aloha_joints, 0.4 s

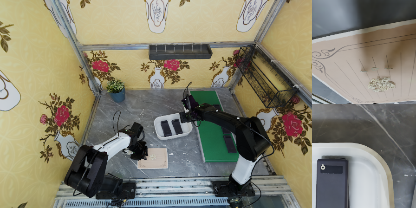R joints 30 106 76 -35 9 18, 394 -109 106, 46 8 -89, 17 -99 0, 61. L joints -23 82 39 -45 25 -98, 168 155 48, -12 -40 -91, 96 -28 -1, 19. Camera -119 85 871, 64 0 -77, -2 -100 -2
[-0.397, 1.424, 0.678, -0.778, 0.432, -1.716, 0.20, 0.518, 1.847, 1.333, -0.608, 0.156, 0.319, 0.65]

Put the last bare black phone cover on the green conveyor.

[-0.397, 1.424, 0.680, -0.778, 0.432, -1.716, 0.22, 0.711, 1.825, 1.355, -0.670, 0.258, 0.496, 0.66]
